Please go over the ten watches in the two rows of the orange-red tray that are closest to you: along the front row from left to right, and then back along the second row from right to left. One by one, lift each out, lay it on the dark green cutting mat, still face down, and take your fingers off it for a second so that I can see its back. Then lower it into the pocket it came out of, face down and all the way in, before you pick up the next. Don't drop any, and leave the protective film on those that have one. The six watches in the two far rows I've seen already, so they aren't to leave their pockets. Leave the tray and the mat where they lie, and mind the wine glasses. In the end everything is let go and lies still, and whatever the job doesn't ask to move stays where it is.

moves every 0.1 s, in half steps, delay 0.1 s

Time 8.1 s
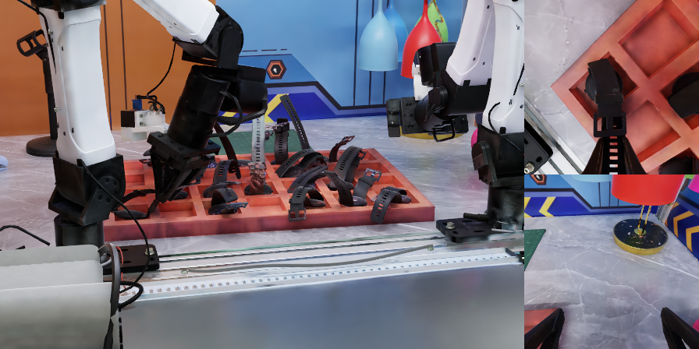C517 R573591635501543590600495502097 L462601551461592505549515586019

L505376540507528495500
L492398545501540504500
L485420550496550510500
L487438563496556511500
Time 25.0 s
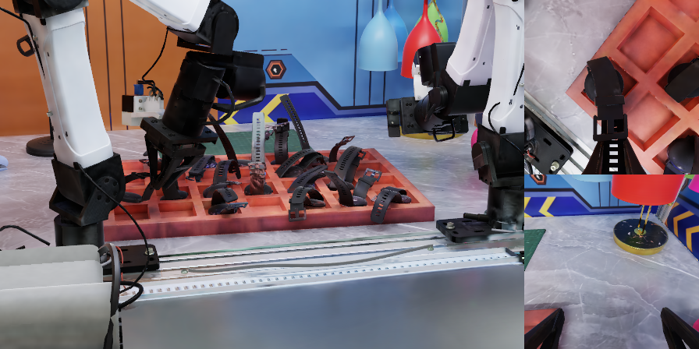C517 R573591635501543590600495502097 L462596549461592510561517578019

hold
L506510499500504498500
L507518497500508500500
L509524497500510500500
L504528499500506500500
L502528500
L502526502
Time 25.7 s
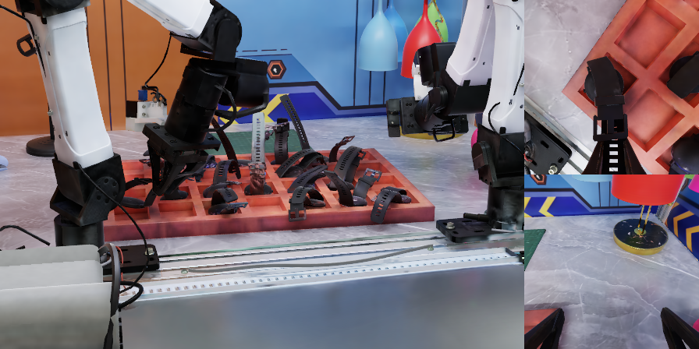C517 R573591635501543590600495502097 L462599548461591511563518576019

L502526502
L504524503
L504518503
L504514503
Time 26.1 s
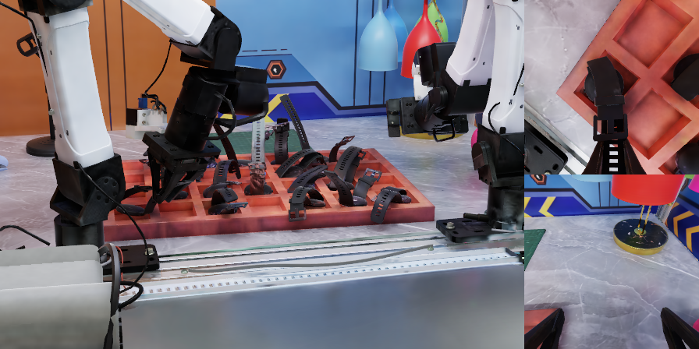C517 R573591635501543590600495502097 L462602548461591511563517576019

L502510502
L500508500
L498508500
L498508500
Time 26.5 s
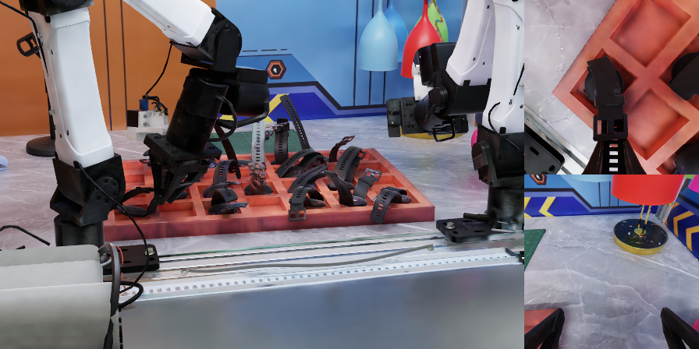C517 R573591635501543590600495502097 L463602548462592512563517576019

L500506500
hold
hold
hold
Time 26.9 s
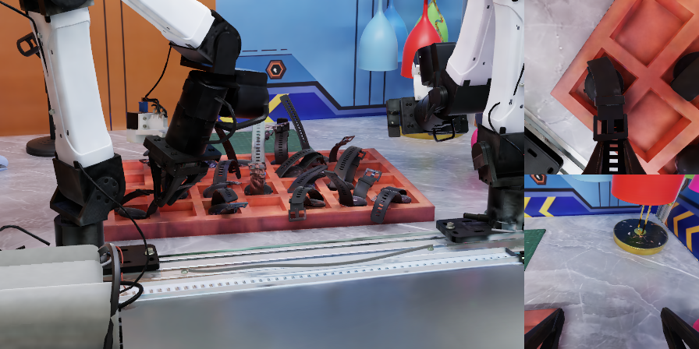C517 R573591635501543590600495502096 L463603548462592512563516576019

hold
hold
L498500500500502500527
L498500500500502500527
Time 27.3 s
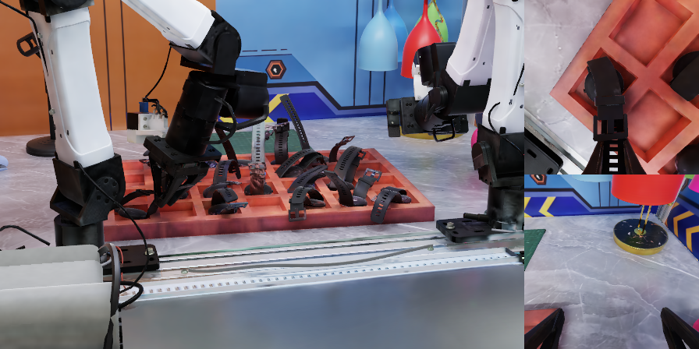C517 R573591635501543590600495502096 L463603548462592512563516576025

L500500500500500500516
hold
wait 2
L515464507503504494500
L530428511508508491500
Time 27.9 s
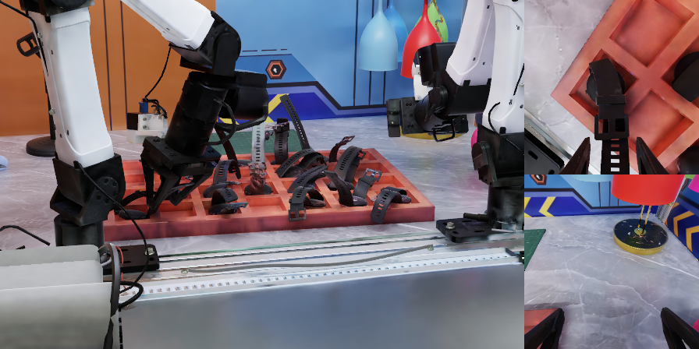C517 R573591635501543590600495502096 L463603548461591512564517575045

L542404515509522494500
L542398514511536498500
L531412507507544507500
L527420507506546511500
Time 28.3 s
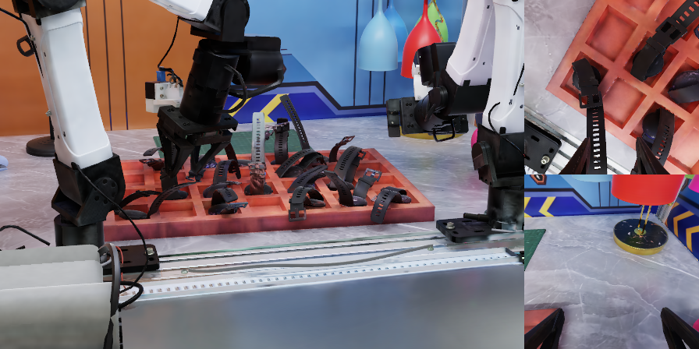C517 R573591635501543590600495502096 L471590552468592522573509568045

L536432512506548511500
L548442518508548512500
L549470521508550514500
L551492523508550514500
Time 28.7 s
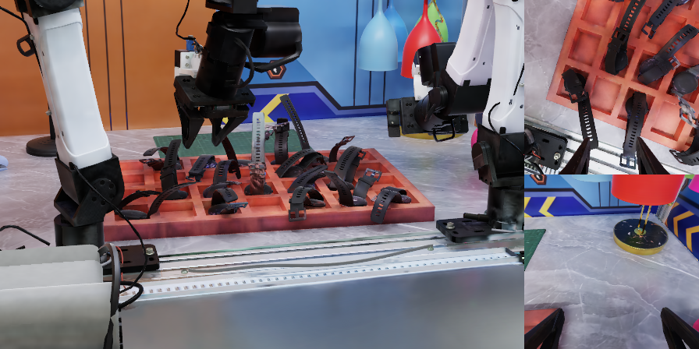C517 R573591635501543590600495502096 L479581553472590533587510548045

L541514521508550512500
L537524521509548508500
L526522517507536505500
L520522516505526505500
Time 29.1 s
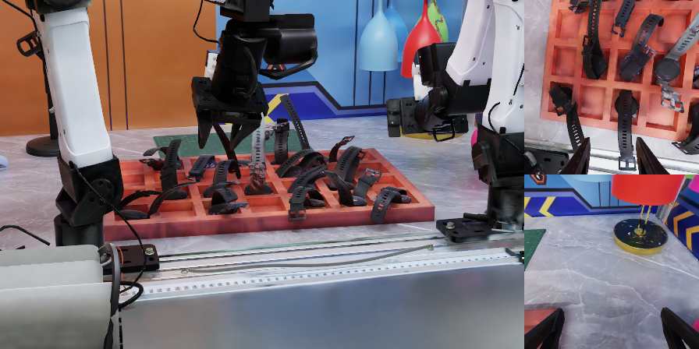C517 R573591635501543590600495502096 L485583554474588541595516527045

L520518516506518503500
L514522513504514503500
L512524510502512502500
L510518510502508500500
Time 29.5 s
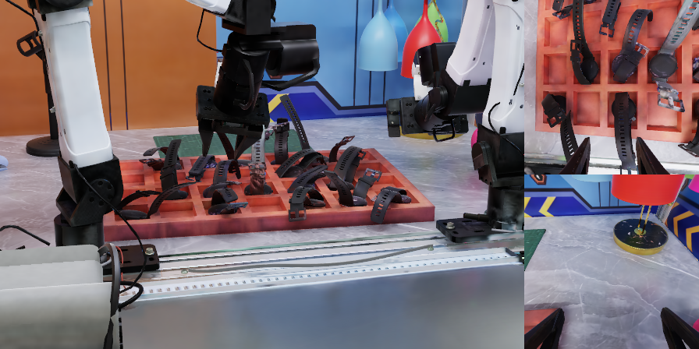C517 R573591635501543590600495502096 L486587555476587544597518518046

L510516510502506500500
L506516511
L504518511
L505516509
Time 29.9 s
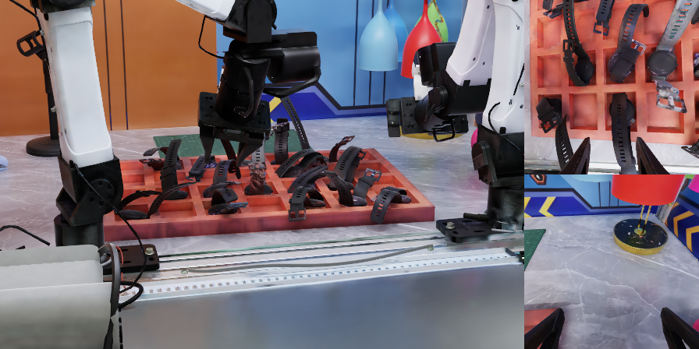C517 R573591635501543590600495502096 L487589556476587544597519515045

L506510509
L505506509
L505504507
L503504507
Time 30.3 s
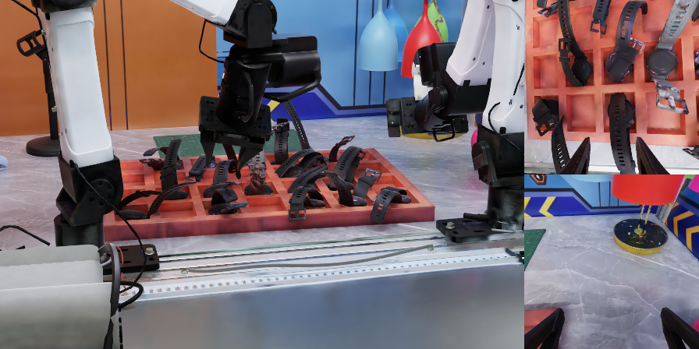C517 R573591635501543590600495502096 L488590556477587544597519514046

L503502507
L501502506
L499502504
hold
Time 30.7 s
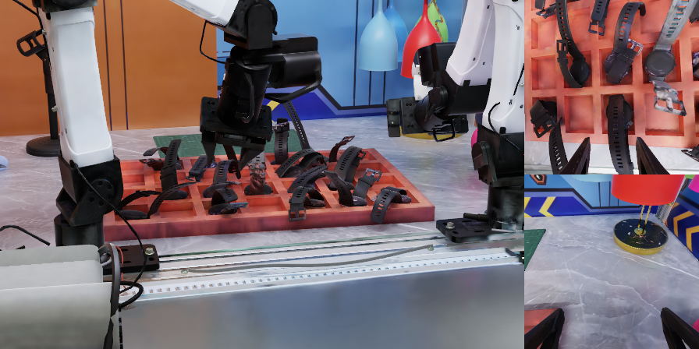C517 R573591635501543590600495502096 L488591556477586545597519514045

hold
hold
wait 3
L497520506
L494536511
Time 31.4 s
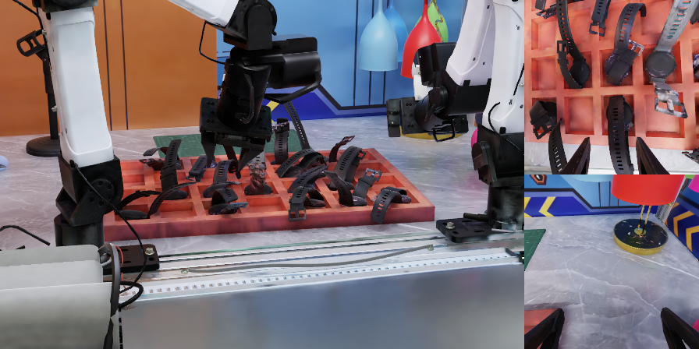C517 R573591635501543590600495502096 L488591557477586545597518514046

L496538511
L502534513
L508528512503502494500
L506526511503502494500
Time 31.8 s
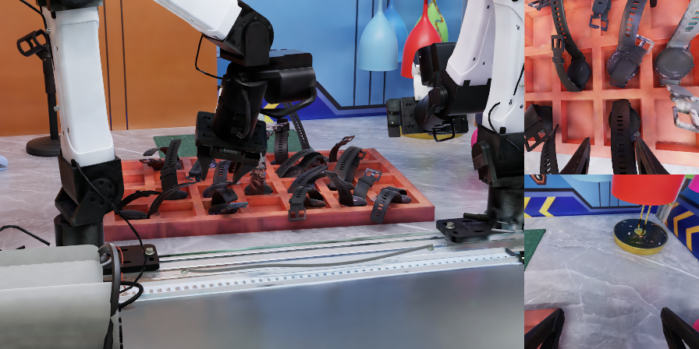C517 R573591635501543590600495502096 L486597558475586544597520515046

L506520509
L508514510
L509514508
L505516507
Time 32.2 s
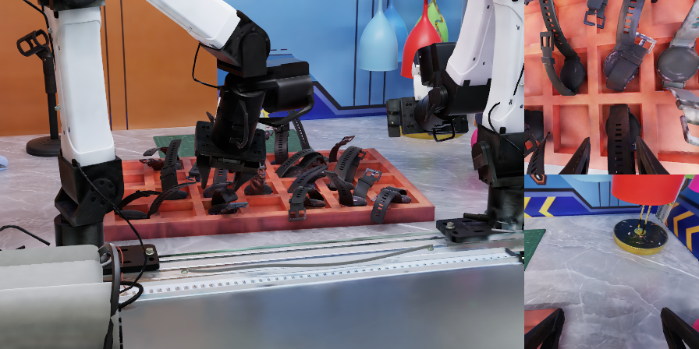C517 R573591635501543590600495502096 L486600559477586545597519514046

L503514505
L503514505
L505514505
L503512505
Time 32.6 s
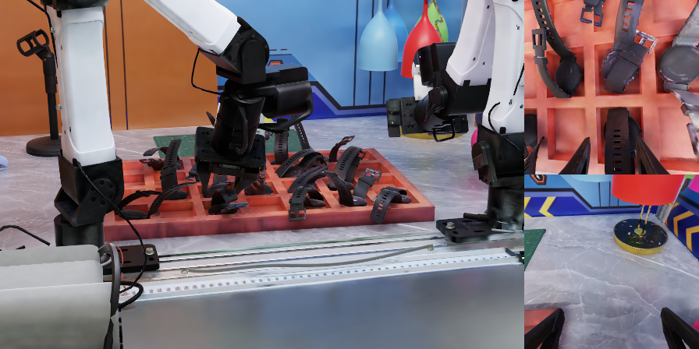C517 R573591635501543590600495502096 L486603560477586545597519514046

L504506503
L504502503
L504500501
hold
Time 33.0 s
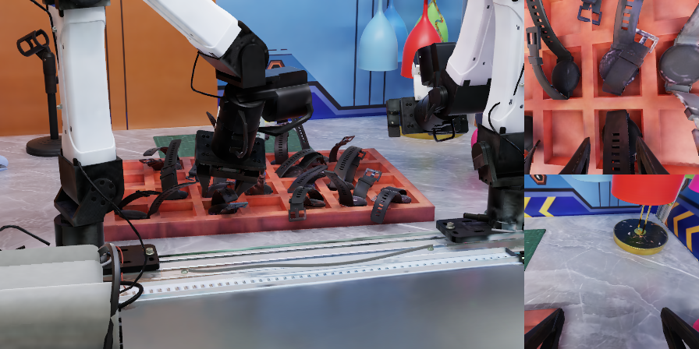C517 R573591635501543590600495502096 L486604560477586545597519514046

hold
hold
L502500500500500500469
L502500500500500500469
L502500500500500500484
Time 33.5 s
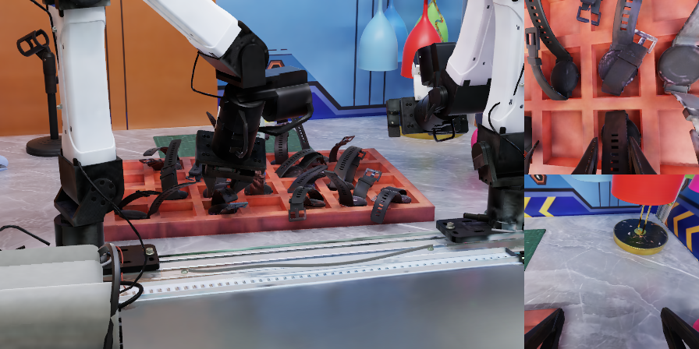C517 R573591635501543590600495502096 L486604560477586546597518514025

hold
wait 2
L510460504503500494506
L519418509506500491500
L514380525506502491500
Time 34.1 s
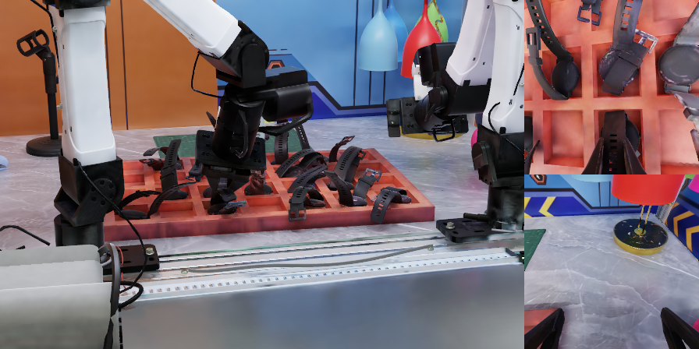C517 R573591635501543590600495502096 L486603560477586545597519514019

L506356538506504491500
L483366552502508498500
L469384560497512506500
L470400566494516509500
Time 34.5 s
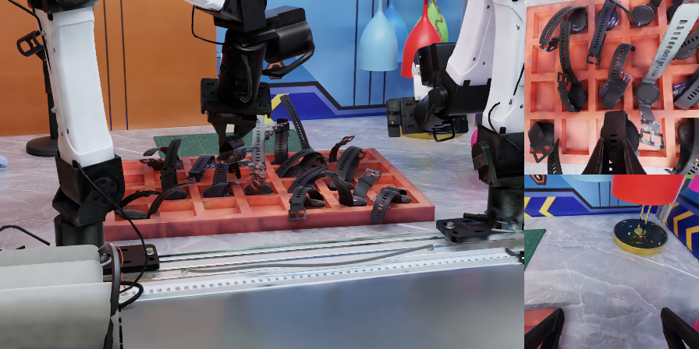C517 R573591635501543590600495502096 L488582569482585550598512515019

L480404570492520509500
L488414571493524507500
L490422569493526505500
L491434565493528503500
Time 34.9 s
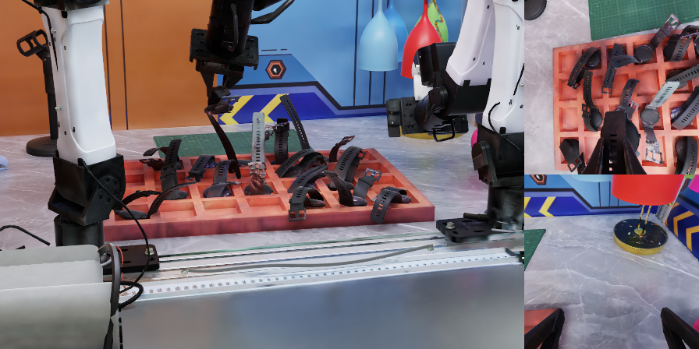C517 R573591635501543590600495502096 L484567582480585550598516511019

L496440566494530501500
L502456569496534499500
L505466574498536498500
L507484578501540496500
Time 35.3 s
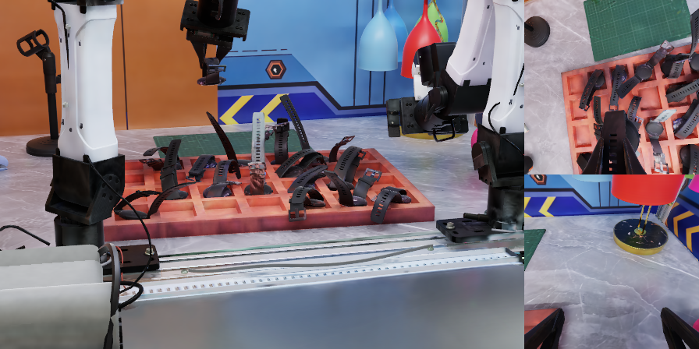C517 R573591635501543590600495502096 L481560594483586549598519500019

L511492587505544495500
L514500592507548493500
L518500596510552492500
L521496601510554490500
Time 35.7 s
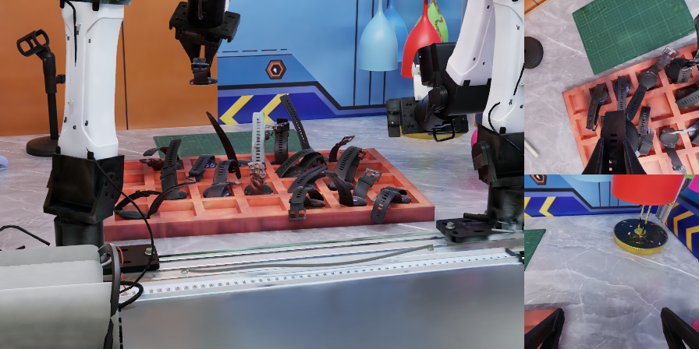C517 R573591635501543590600495502096 L478564604489588547596521484019

L522494605512554488500
L524492606514554488500
L523494601514554488500
L524500598514550490500
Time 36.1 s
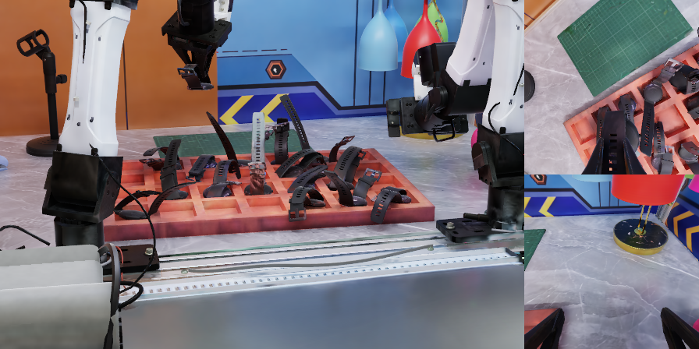C517 R573591635501543590600495502096 L476569617500589546591519464019

L522504597514546490500
L520512593514540490500
L519516591514536488500
L517520586514530488500
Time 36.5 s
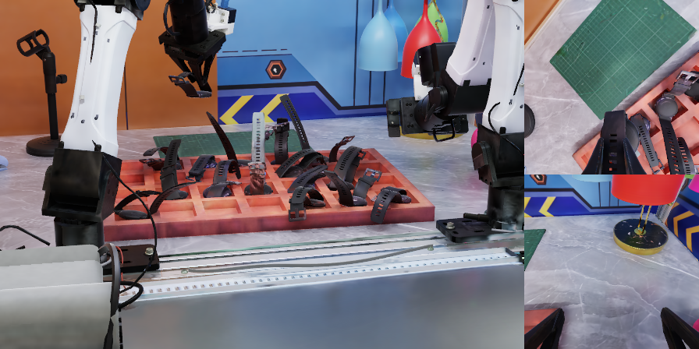C517 R573591635501543590600495502096 L475575629508589545583519448019

L517522586514526488500
L518524584514522488500
L516528582516520489500
L514532580514518488500
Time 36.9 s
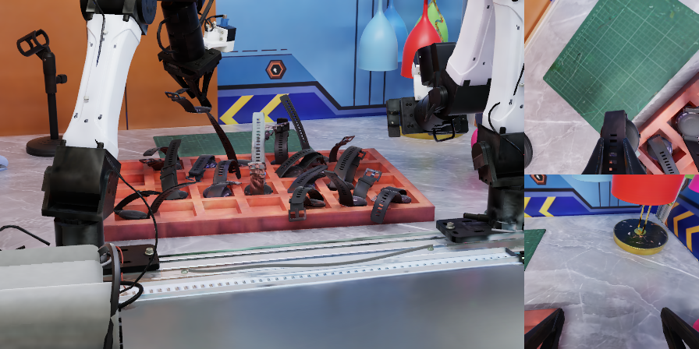C517 R573591635501543590600495502096 L474585639512589543578518441019

L514532580514516488500
L516532572514514488500
L516528558514512488500
L516518546512512488500
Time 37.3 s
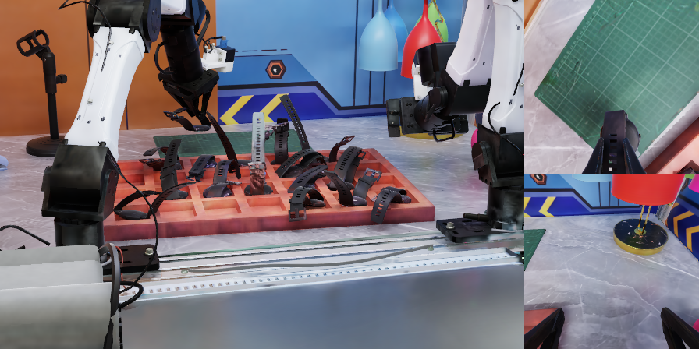C517 R573591635501543590600495502096 L473596647514589542576518437019

L518510536512510488500
L518504527510508490500
L517500521510506490500
L517504517508506489500
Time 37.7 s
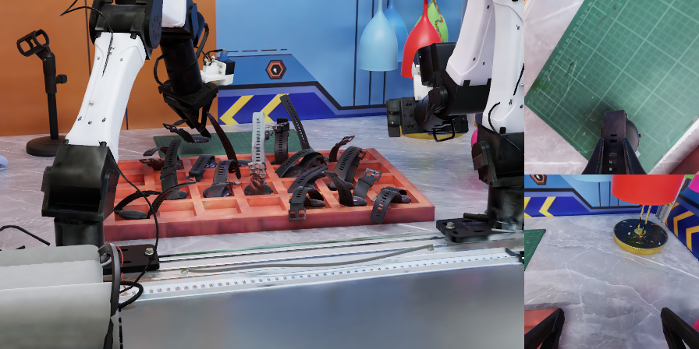C517 R573591635501543590600495502096 L473601649515589542575517436019

L516508513506506489500
L516512513504506490500
L516514513506506491500
L516516513506506489500
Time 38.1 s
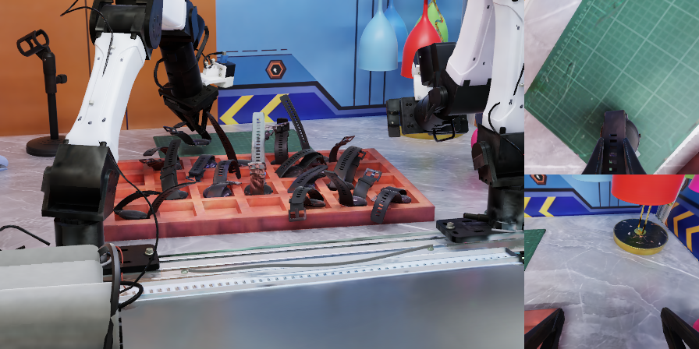C517 R573591635501543590600495502096 L473603649516589542574518435019

L516512513506504489500
L518502515508504489500
L517496517508504489500
L515496517508504489500
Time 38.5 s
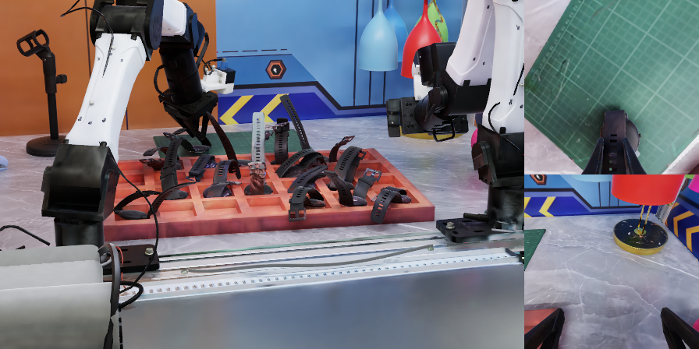C517 R573591635501543590600495502096 L473606649516589542574517435019

L516494515506504489500
L516496513506504489500
L516496513506504489500
L514496511504504490500
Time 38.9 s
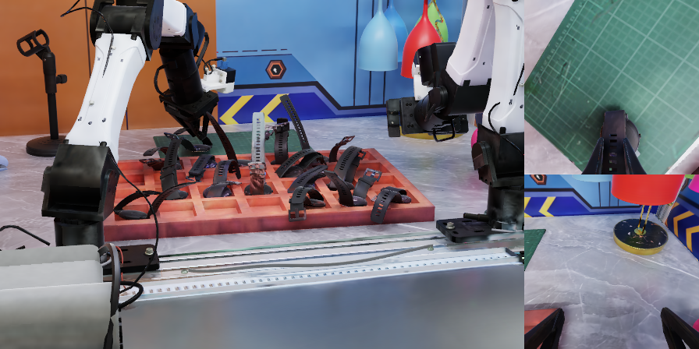C517 R573591635501543590600495502096 L474605650517589543574517435019

L509498508503502494500
L503500505
L501496504
L500494502
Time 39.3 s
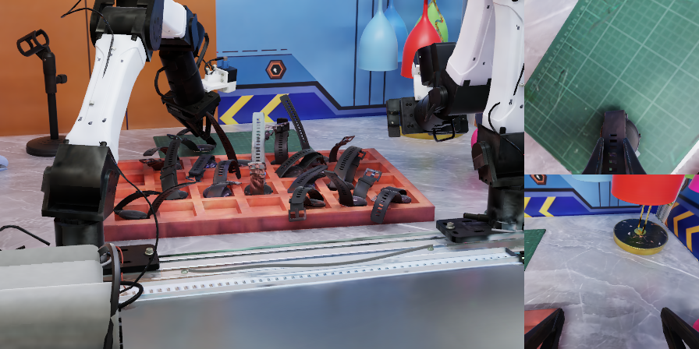C517 R573591635501543590600495502096 L475606650520588544574516434019

L500496502
L500496500
L500496500
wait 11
L500498500500500500527
L500498500500500500527
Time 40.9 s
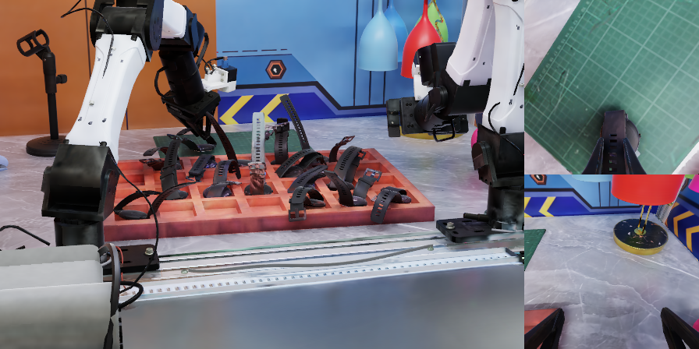C517 R573591635501543590600495502096 L475605651520588544574516434025

L500498500500500500516
hold
hold
hold
L501462506506500499515
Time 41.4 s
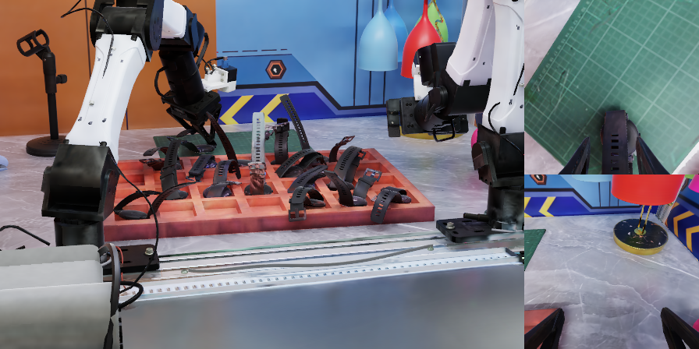C517 R573591635501543590600495502096 L475605651520588544574516434046

L502426514515500497515
L501392506517500497522
L499362496517500497515
L497358485514500498508
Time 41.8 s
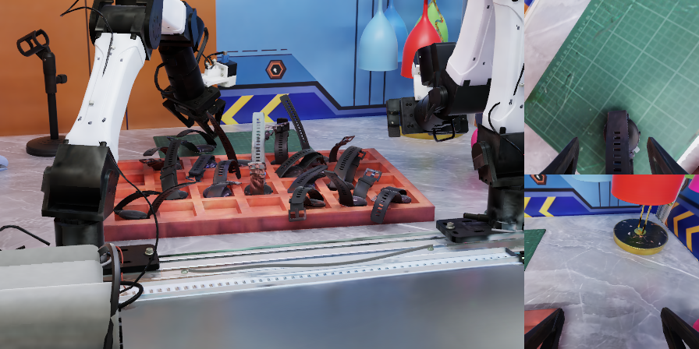C517 R573591635501543590600495502096 L475601651521586546574517435071

L496370479511500498500
L495438483502500500500
L496502489
L497554493489500502500
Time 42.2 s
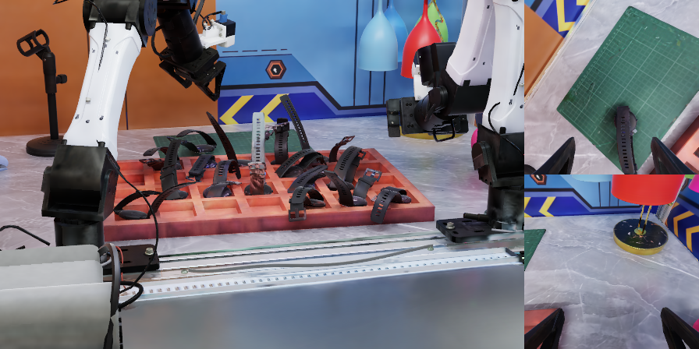C517 R573591635501543590600495502096 L475583651522582552574521436075

L497580495486500502500
L498574498487500502500
L498582500487500502486
L498582500487500502486
